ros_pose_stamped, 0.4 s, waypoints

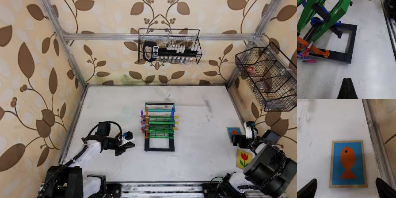R 265 -474 56, 69 -5 -72, -8 -100 -2, 93. L 201 152 103, 14 -82 -55, -99 -17 0, 0. Camera -130 63 898, 63 0 -77, 0 -100 0
right_pose: {position: {x: 0.2654, y: -0.4736, z: 0.0559}, orientation: {x: 0.927, y: -0.042, z: 0.373, w: 0.008}}
right_gripper: {position: 0.0929}
left_pose: {position: {x: 0.2008, y: 0.1516, z: 0.1028}, orientation: {x: 0.672, y: -0.569, z: 0.363, w: 0.304}}
left_gripper: {position: 0.0000}

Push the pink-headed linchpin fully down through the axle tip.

right_pose: {position: {x: 0.2655, y: -0.4734, z: 0.0556}, orientation: {x: 0.927, y: -0.043, z: 0.373, w: 0.007}}
right_gripper: {position: 0.0930}
left_pose: {position: {x: 0.2217, y: 0.1518, z: 0.1024}, orientation: {x: 0.761, y: -0.415, z: 0.351, w: 0.355}}
